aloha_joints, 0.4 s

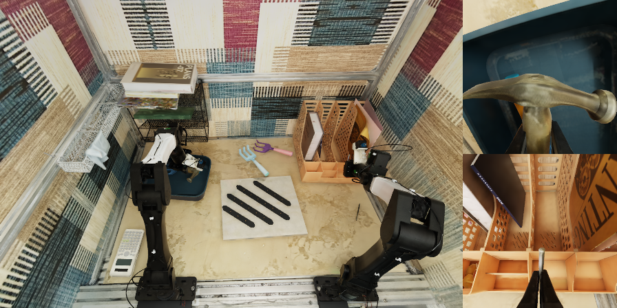R joints -20 95 55 4 -14 -10, 450 -423 138, 82 -4 -58, -5 -100 0, 4. L joints 1 126 111 -68 8 110, 458 290 92, 11 -13 -99, -94 31 -14, 23. Camera -137 74 885, 65 1 -76, 0 -100 -1
[0.018, 2.197, 1.943, -1.194, 0.136, 1.919, 0.25, -0.343, 1.655, 0.966, 0.069, -0.249, -0.166, 0.04]

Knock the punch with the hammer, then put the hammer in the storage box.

[0.013, 2.193, 1.942, -1.206, 0.136, 1.921, 0.00, -0.342, 1.652, 0.962, 0.077, -0.249, -0.168, 0.00]
